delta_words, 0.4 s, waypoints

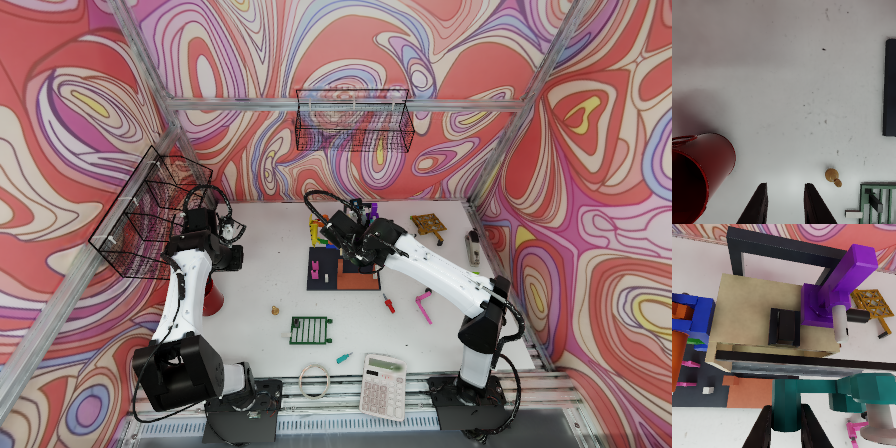R 79 619 458, 11 70 71, 98 -19 3, 17. L -292 689 426, 4 91 41, 100 -5 2, 22. Camera 890, 1 77 64, 100 -1 0

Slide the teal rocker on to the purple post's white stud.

R right 2 down 3 away 11 tipnear 1 close 17 L right 0 open 1
